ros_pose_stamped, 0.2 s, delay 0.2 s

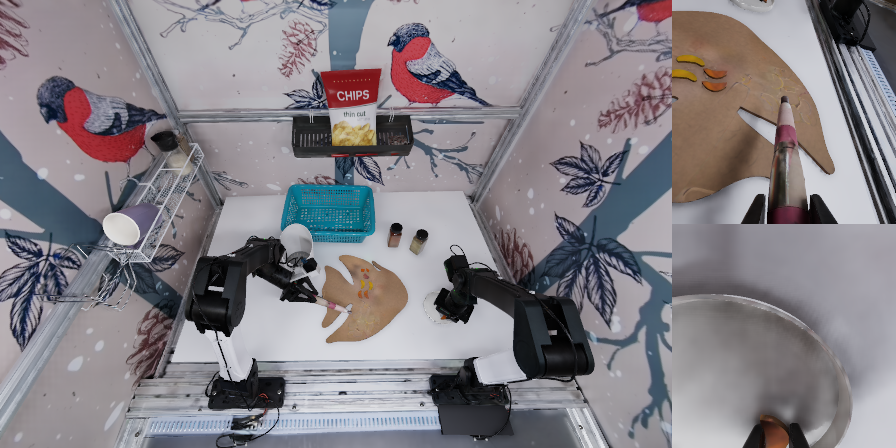R 209 -298 15, -1 1 -100, -62 -79 0, 12. L 243 129 102, -29 -80 -52, -94 12 33, 24. Camera -118 60 891, 63 -1 -77, -1 -100 0
right_pose: {position: {x: 0.2090, y: -0.2979, z: 0.0154}, orientation: {x: -0.945, y: 0.327, z: 0.004, w: 0.002}}
right_gripper: {position: 0.0124}
left_pose: {position: {x: 0.2429, y: 0.1288, z: 0.1020}, orientation: {x: 0.633, y: -0.600, z: 0.198, w: 0.447}}
left_gripper: {position: 0.0238}

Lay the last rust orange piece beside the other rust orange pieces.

right_pose: {position: {x: 0.2059, y: -0.2982, z: 0.0346}, orientation: {x: -0.945, y: 0.327, z: 0.008, w: -0.003}}
right_gripper: {position: 0.0000}
left_pose: {position: {x: 0.2429, y: 0.1289, z: 0.1018}, orientation: {x: 0.633, y: -0.600, z: 0.198, w: 0.447}}
left_gripper: {position: 0.0000}
